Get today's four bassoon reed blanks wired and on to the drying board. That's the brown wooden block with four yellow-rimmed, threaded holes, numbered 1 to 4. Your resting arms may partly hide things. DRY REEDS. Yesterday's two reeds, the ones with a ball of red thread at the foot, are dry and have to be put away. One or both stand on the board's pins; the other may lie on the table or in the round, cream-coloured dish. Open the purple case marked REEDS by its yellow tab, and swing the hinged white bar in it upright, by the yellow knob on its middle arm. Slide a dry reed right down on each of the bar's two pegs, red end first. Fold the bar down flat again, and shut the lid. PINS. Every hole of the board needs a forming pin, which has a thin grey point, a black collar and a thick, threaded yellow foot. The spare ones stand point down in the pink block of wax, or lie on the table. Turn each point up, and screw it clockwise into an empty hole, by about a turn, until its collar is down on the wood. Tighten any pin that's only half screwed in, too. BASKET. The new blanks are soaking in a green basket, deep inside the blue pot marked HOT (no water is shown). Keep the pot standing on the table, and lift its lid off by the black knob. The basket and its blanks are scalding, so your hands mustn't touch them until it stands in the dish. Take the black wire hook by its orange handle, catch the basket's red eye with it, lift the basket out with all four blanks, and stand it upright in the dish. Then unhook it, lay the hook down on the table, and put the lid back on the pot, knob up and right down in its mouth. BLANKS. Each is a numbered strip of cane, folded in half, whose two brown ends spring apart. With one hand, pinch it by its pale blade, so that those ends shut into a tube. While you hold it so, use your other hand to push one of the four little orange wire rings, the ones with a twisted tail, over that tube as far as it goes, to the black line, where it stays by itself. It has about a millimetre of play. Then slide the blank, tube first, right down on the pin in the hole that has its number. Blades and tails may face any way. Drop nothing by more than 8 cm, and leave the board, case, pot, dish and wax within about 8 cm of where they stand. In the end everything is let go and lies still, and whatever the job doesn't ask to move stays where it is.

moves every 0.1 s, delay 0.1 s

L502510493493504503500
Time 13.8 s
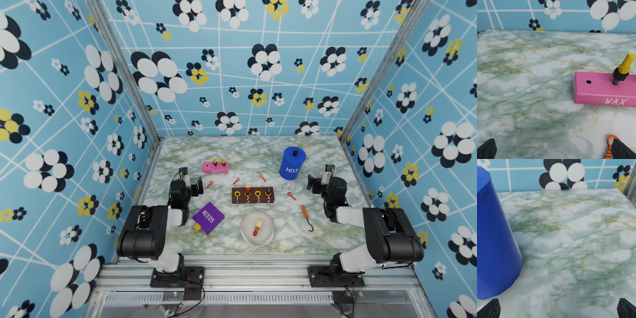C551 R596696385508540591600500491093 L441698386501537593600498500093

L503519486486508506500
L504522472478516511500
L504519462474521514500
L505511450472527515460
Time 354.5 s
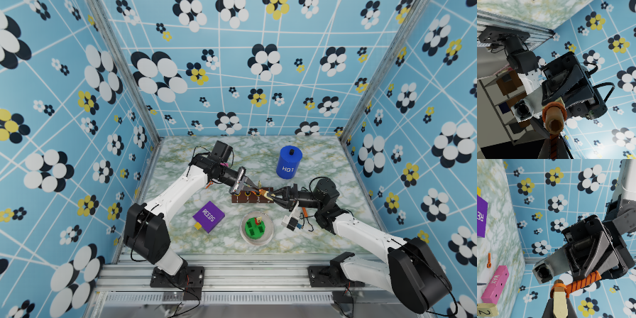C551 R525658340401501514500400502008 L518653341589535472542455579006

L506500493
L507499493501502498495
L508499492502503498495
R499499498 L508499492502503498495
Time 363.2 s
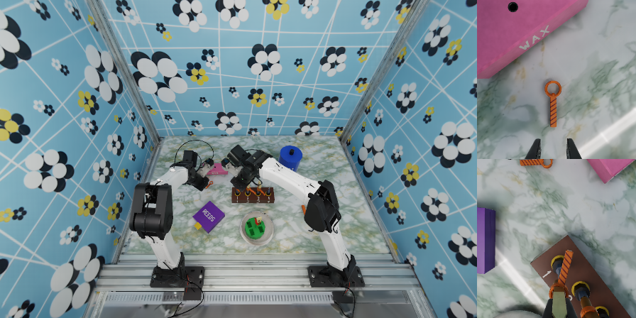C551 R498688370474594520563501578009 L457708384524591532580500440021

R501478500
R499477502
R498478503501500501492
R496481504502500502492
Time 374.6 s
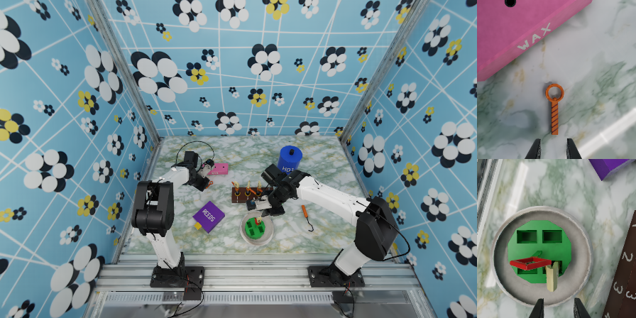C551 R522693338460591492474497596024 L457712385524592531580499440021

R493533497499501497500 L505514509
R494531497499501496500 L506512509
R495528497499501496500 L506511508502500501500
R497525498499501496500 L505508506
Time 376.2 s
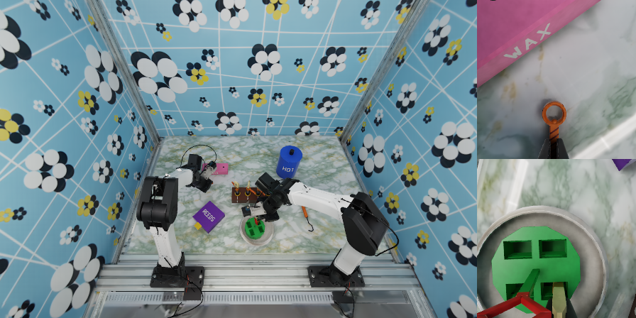C551 R520704336463592491474499597008 L459718387524591533581500441006

R501500499 L499500501500500500495
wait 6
R501498497499499499492 L500497500
R503496495498499498492 L500495499499499499495
R504488495498500498492 L507485505501493495495
R505480494497500498492 L513474510504488491495
R502467497498501500492 L527457521510479481495
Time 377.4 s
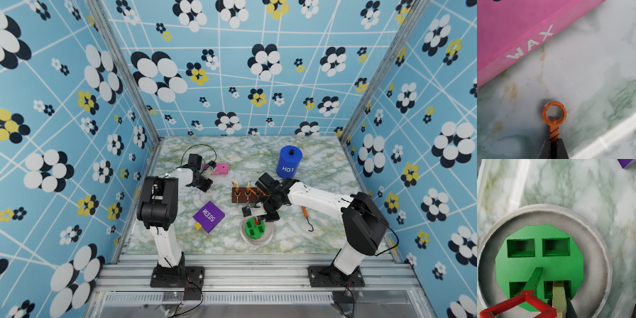C551 R521703335464593489474501597009 L459718388524592532583498444006

R497456502499502503492 L541441529515473473495
R493447510500507510492 L555424535520469462495
R491440516500512516492 L562417534521467454495
R494433529499521524492 L563417526518470448495
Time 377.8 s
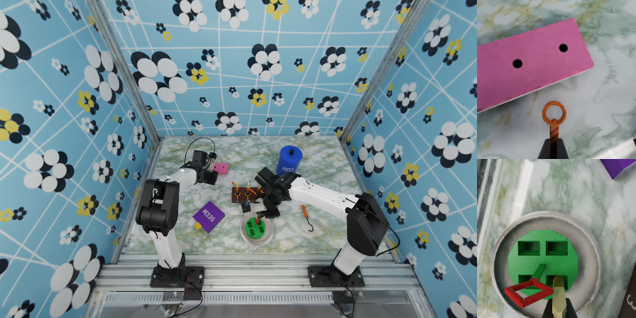C551 R520695337462592488477503597009 L470706395532581549592484465006

R495427541498528530492 L562416521516473444495
R501427551495535534492 L559412513513478440495
R503427557493539536492 L556408507511482437495
R506434560490541537492 L552406496508488436495
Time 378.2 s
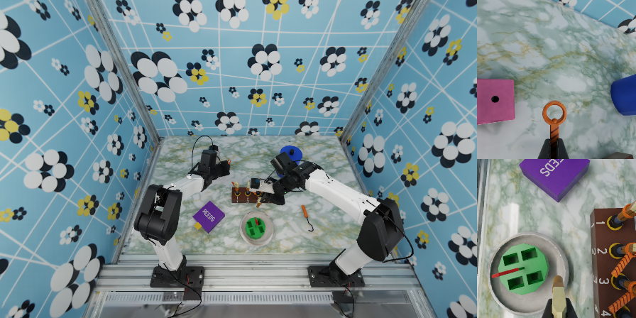C551 R523680349440580500508506599009 L489690399549556567582444487006

R509440560488541536492 L548406488507492435495
R513450558484539536492 L543414477503497437495
R516456557482538536492 L540421470500501438495
R517461555480535538492 L534435469498503448495
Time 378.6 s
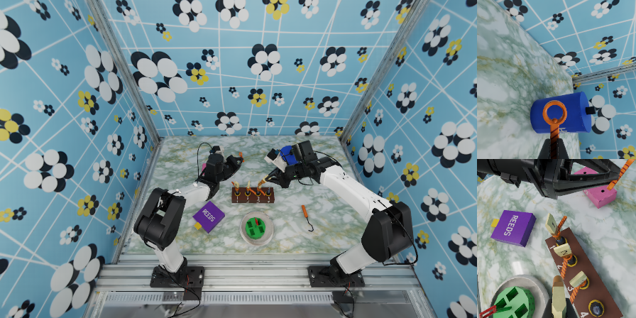C551 R529669368424561520546530583009 L505674396564525573540409496006

R516465553478533539492 L529446471498504457495
R515468549477528541492 L522459479500503471495
R514471547476525541492 L517470485501502481495
R512471538476519542492 L512479492502501489495
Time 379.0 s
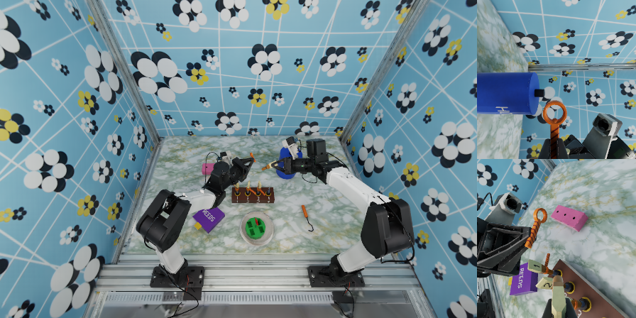C551 R536667382417542537556567550009 L516665388572505570505400502006

R510467532478514542492 L509485495503500493495
R506464521480507541492 L507487497503500496495
R504462513482502539492 L505484498504500496495
R500465505485499533492 L503481498505500496495
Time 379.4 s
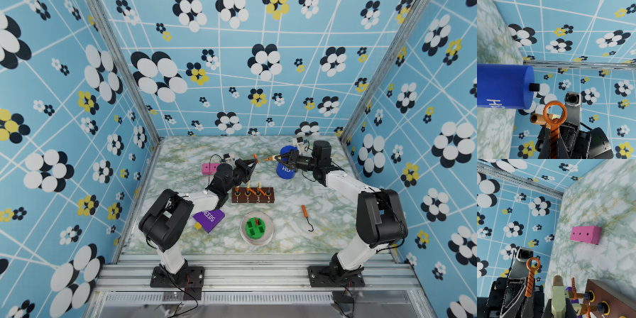C551 R540666391412522542531594515009 L519665386572504569501400505006

R496467501488497528492 L502481499505500496495
R492472499494497520492 L502481499505500496495
R490478499498498514492 L502481498506500496495
R490482500502499508492 L502481498506500496495
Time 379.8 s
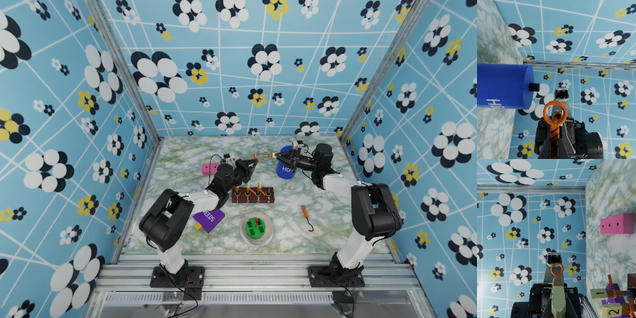C551 R540663392408507540506600496008 L520665387572504569501400505006

R489484500505500504492 L501482498505500497495
R491485500506500502492 L500486499504500498495
R493486502507501501492 L499489499503500498495
R497486503507502501492 L499492499
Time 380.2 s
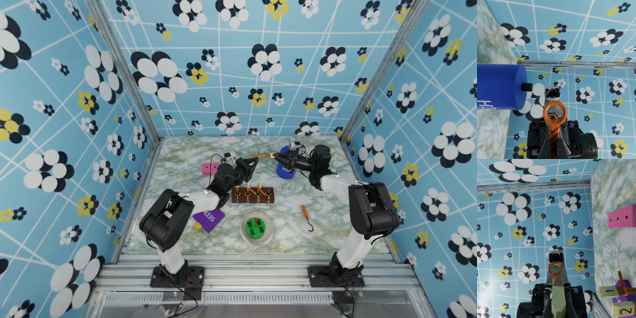C551 R537663391407505538502600492008 L520662386572500569499400502006

R498486504507502501492 L499494499
R498486504507502501492 L499496499
R498486504507502501492 L499497499
R498486504508502501492 L499497499
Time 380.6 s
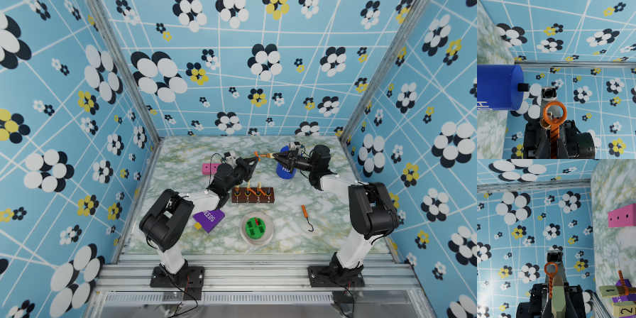C551 R537663391407505537502600492009 L520661386572499569498400500006

R499486504507502501492 L499498499
R500488504506502501492
R500491503504501501492
R500493502503501501492
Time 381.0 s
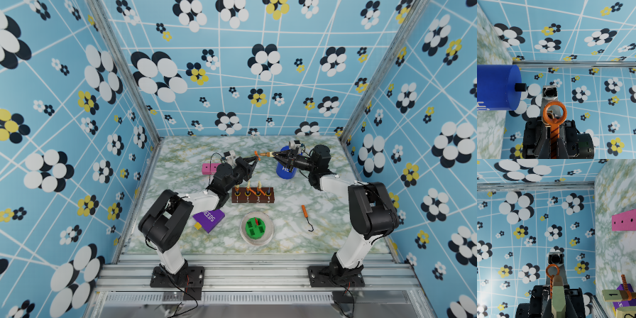C551 R536661391408502538501600496009 L520660386572498569497400499006

R500495501 L500502500
hold
L500502500
hold
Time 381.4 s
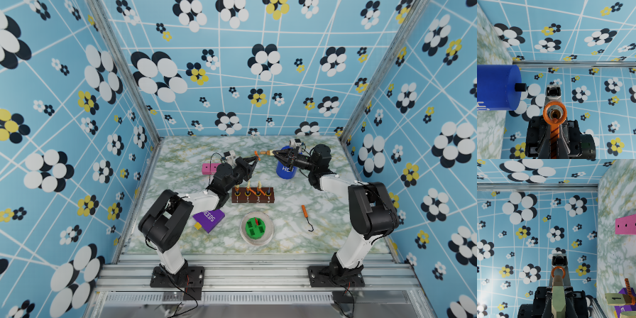C551 R536659392408501539500600499009 L520660386572498569497400499006

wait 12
R498501501
R497501502
R496501502
R496503502
R496505502
R496505503
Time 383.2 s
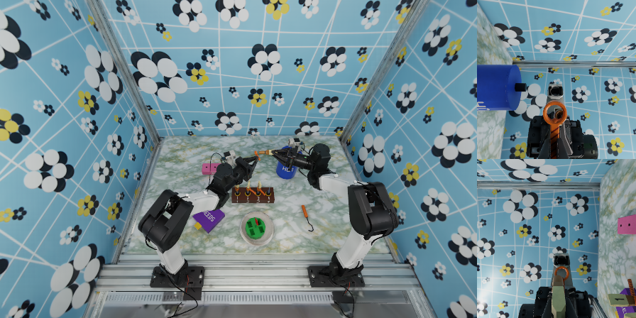C551 R535658392408500538500600500009 L520660386572498569497400499006

R496505503
R496505503
R496506503
R496507503
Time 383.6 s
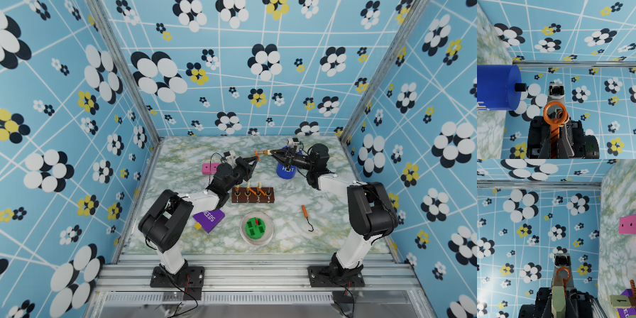C551 R533658391408500538500600500009 L520660386572498569497400499006

R496507504
R496507503
R496507502
R496507501
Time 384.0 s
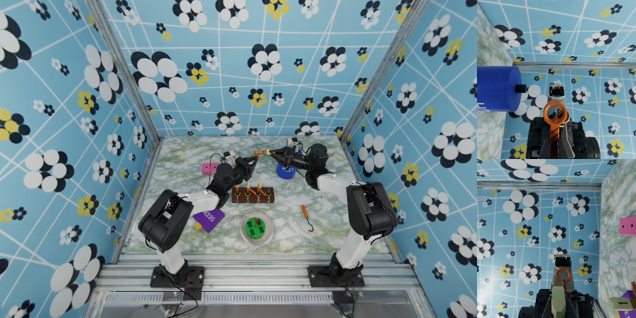C551 R533658392408500539500600500009 L520660387571498570497400499006

R495507500
R494507498
R494507498
R493507498
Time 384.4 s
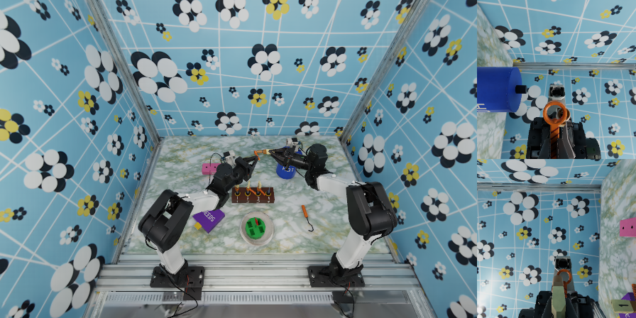C551 R532658392408500540500600500009 L520660387571498570498400500006

R492507497
R491507497
R489507497498497499492
R488507498498497499492 L501501498
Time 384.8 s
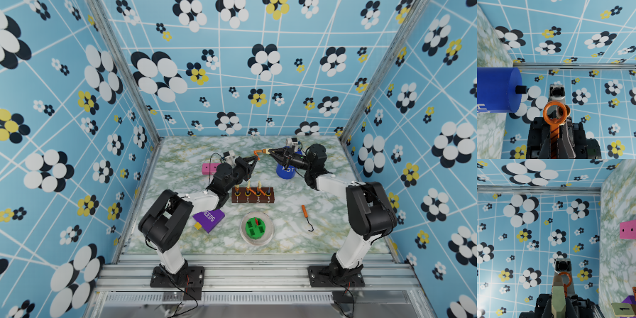C551 R532658393409500542500600500009 L519660387571498570498400500006

R489507497498497499492 L502501498
R490508496499496499492 L502501498
R490507495499496499492 L502500498
R490507495499496499492 L502500498
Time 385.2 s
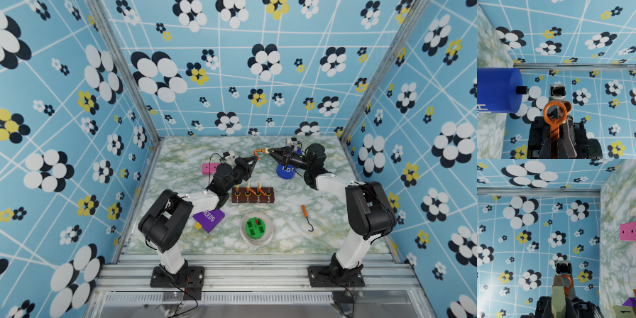C551 R531658393410500543500600500009 L519661387571498570498400500006

R491507495499496499492 L502500498
R500500500500500500492 L502499498
R500500500 L503498498
L503498498
L503498498
R502499499 L503498499
R503499499 L503497499
R508500497 L502497499
R513500496 L502498499
R518502494 L502498499
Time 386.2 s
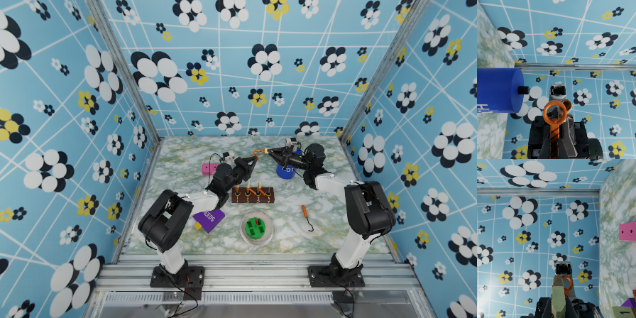C551 R531658394410501543500600499009 L519661387571499570498400500006

R523504492501501500492 L501498500
R521503491 L497497503
R518499493502503500492 L494498507500496500495
R512492496503503500492 L492498508500495500495
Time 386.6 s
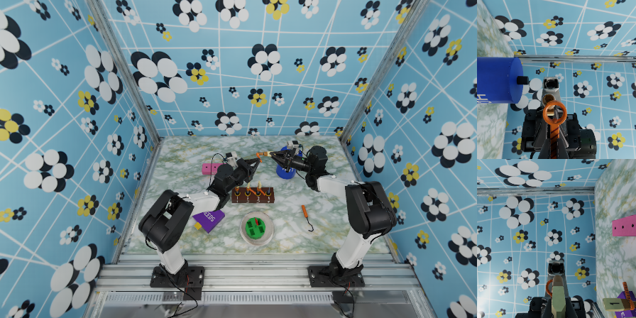C551 R534662392409502542501600496009 L522661384575499566498400500006

R508489497504504500492 L492498508500495500495
R506489498504503500492 L493498507500496500495
R505489498504503501492 L495498506500496500495
R506490499503503501492 L496499504
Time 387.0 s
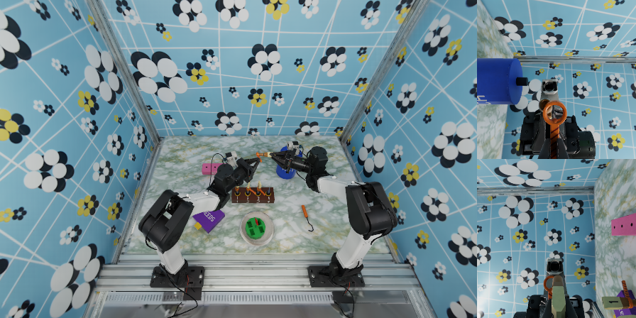C551 R534662392409502542501600497009 L522661385574499567498400500006

R507490499503503501492 L496499503
R507491499503503501492 L497500502
R508491499503503501492
R508491499503503501492
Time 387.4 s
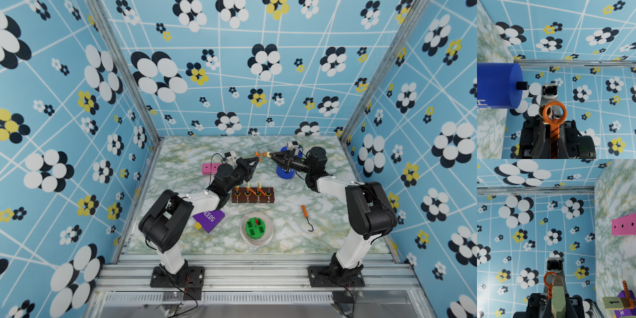C551 R533662391409502542501600497009 L521661386572499569498400500006

R508491499503503500492
R508492500502503500492
R506496501
R504501502
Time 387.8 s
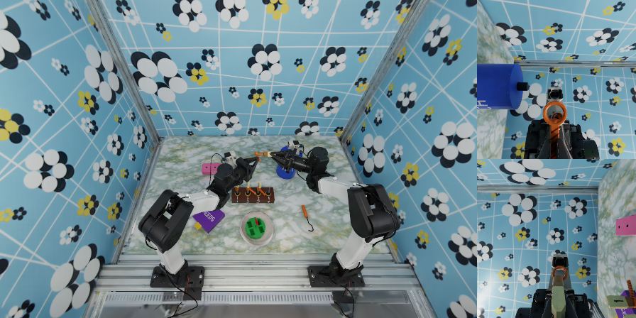C551 R534659390409501542500600500009 L520661386572499569498400500006

R503504503
R503504503
R501504502
R501503502
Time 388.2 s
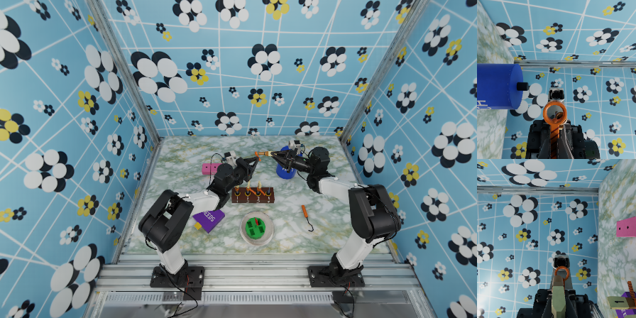C551 R534659390410500543500600500009 L520661386572499569498400500006

R500503501
R500503501
R500503501
R500503501
R500503501
R499503501
R499502501
hold
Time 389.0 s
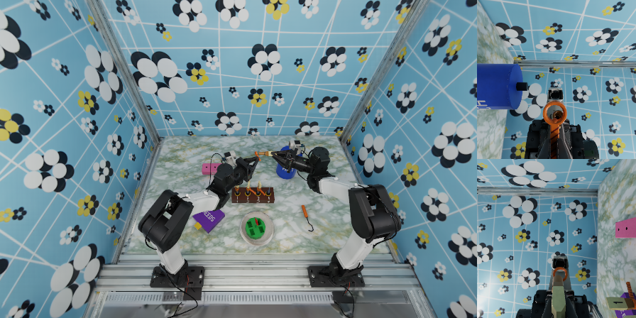C551 R535659390410501543501600500009 L520661386572499569498400500006

hold
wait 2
R499502502
R498504503
R497503503
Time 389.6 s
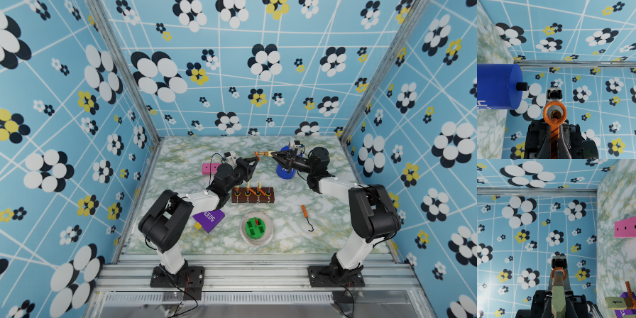C551 R535660391410501543501600499009 L520661386572499569498400500006

R496500502
R496496502
R496495502
R495495502
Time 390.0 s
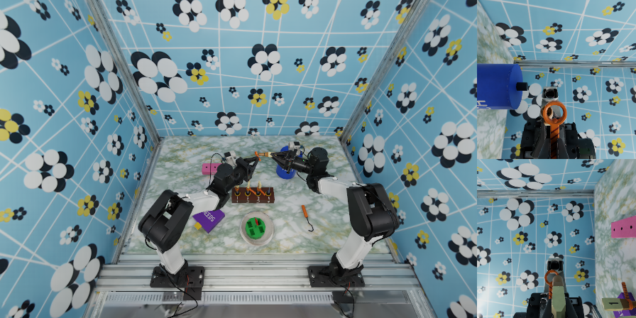C551 R535662391410502544501600497009 L520661386572499569498400500006

R494494501
R493494500
R493494500
R493494499
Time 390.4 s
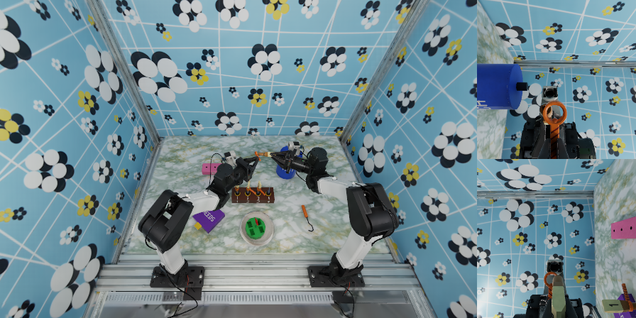C551 R534662392411502545501600497009 L520661386572499569498400500006

R493494499
R493494498
R493494498
R493494498
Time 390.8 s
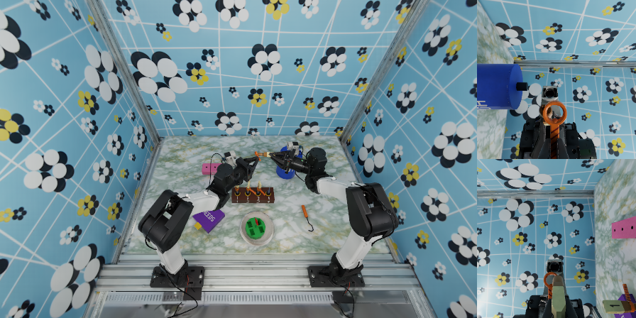C551 R533662391410502545501600497009 L520661386572499569498400500006

R493494498
R492494498
R491494499
R490494499502498501492
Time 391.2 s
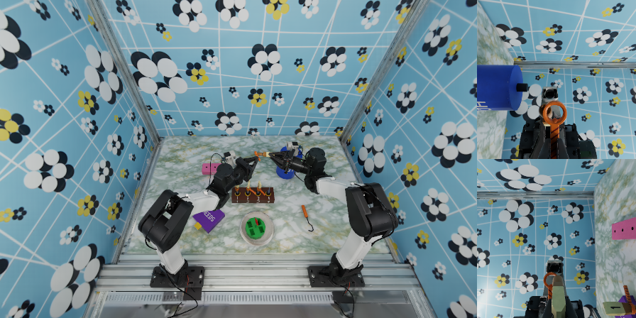C551 R533662392411502545501600497009 L520661386572499570498400500006

R488494499502498501492
R489494499502497501492 L502500499
R490494498502497501492 L502500498
R492494497502497501492 L502500498
